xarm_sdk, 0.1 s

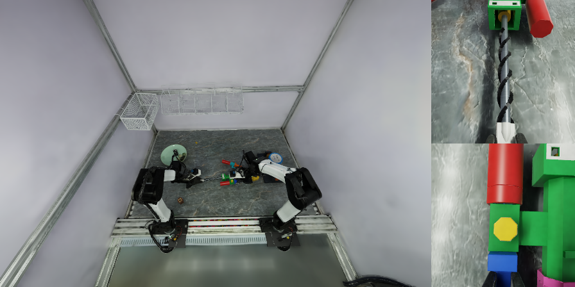R 247 -106 43, -6 50 -86, 99 12 0, 12. L 260 145 27, 7 -87 -49, -99 -12 7, 13. Camera -108 38 889, 62 0 -78, -2 -100 -1
right.set_servo_cartesian([246.9, -105.6, 42.9, -179.9, -30.2, 96.8])
right.set_gripper_position(107)
left.set_servo_cartesian([259.5, 145.3, 26.7, 172.3, -60.5, -76.5])
left.set_gripper_position(118)

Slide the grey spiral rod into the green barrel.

right.set_servo_cartesian([246.1, -103.6, 42.8, -180.0, -30.7, 96.8])
right.set_gripper_position(0)
left.set_servo_cartesian([262.1, 139.5, 29.7, 175.8, -60.0, -78.8])
left.set_gripper_position(0)
